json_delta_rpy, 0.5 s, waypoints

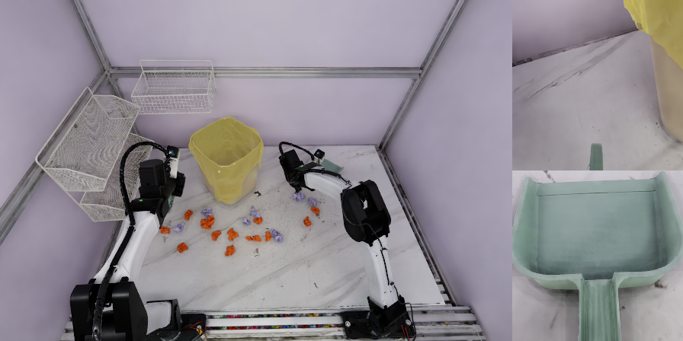R 516 -181 69, 58 -50 -64, -66 -75 -1, 52. L 407 322 229, 86 2 -50, -12 -96 -25, 8. Camera -128 71 893, 63 -2 -77, -2 -100 1

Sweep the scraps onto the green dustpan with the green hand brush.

{"right": {"position": {"x": 23.5, "y": -17.1, "z": -33.6}, "rotation": {"roll": 0.7, "pitch": 0.7, "yaw": 1.4}, "grip": 0.56}, "left": {"rotation": {"roll": -0.1, "pitch": 0.0, "yaw": 0.1}, "grip": 0.00}}
